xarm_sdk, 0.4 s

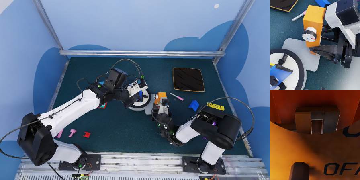R 299 -94 87, 96 11 -26, 9 -99 -12, 39. L 267 18 207, 24 -70 -67, -95 -32 0, 10. Camera -123 27 847, 57 2 -82, 2 -100 0
right.set_servo_cartesian([298.7, -94.0, 86.7, -155.5, -73.4, -18.7])
right.set_gripper_position(357)
left.set_servo_cartesian([266.7, 18.2, 207.2, -179.7, -47.7, -71.7])
left.set_gripper_position(87)

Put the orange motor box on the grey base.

right.set_servo_cartesian([299.0, -93.7, 81.8, -154.2, -73.6, -19.9])
right.set_gripper_position(242)
left.set_servo_cartesian([266.7, 18.2, 207.3, -179.7, -47.9, -71.8])
